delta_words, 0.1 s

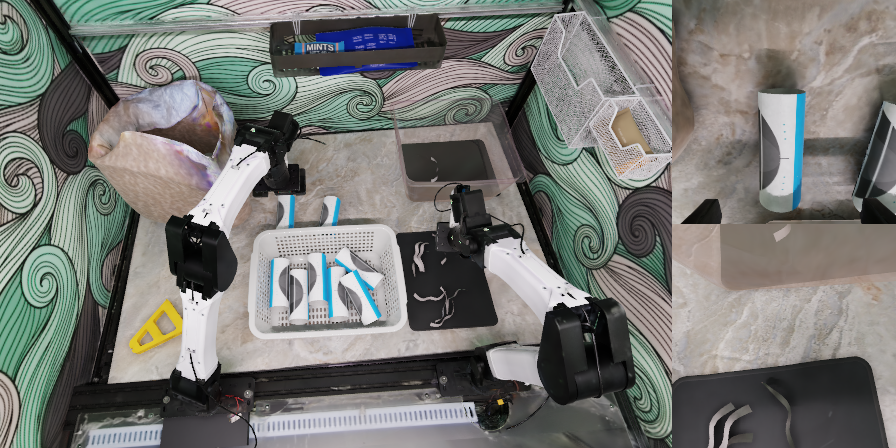R 266 826 425, 2 86 51, 100 1 -5, 43. L -147 782 530, -1 98 20, 100 0 5, 78. Camera 919, -1 87 49, 100 2 0

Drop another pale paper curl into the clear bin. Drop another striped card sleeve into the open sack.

R right 1 down 37 away 13 tipaway 2 close 1 L right 2 down 45 away 8 tipaway 3 cw 2 tipright 1 open 1
